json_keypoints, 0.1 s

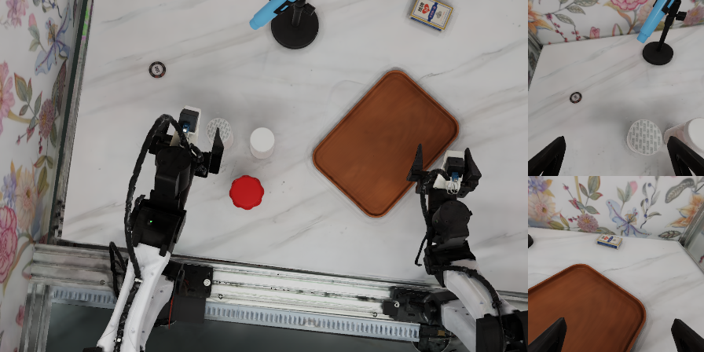R 337 -258 125, 97 -2 -24, 1 -99 10, 93. L 312 265 216, 82 -7 -57, -12 -99 -5, 93. Camera 131 116 1333, 9 0 -100, 11 -99 1
{"right": {"points": [221.1, -255.5, 154.4, 337.1, -201.2, 119.6, 337.9, -314.0, 130.9]}, "left": {"points": [213.6, 272.6, 284.4, 305.5, 208.3, 213.5, 318.8, 320.8, 219.4]}}

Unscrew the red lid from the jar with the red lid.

{"right": {"points": [206.2, -236.6, 154.9, 320.9, -181.8, 116.8, 323.7, -294.1, 132.2]}, "left": {"points": [204.8, 255.8, 297.4, 268.6, 188.0, 202.8, 300.3, 296.2, 214.6]}}
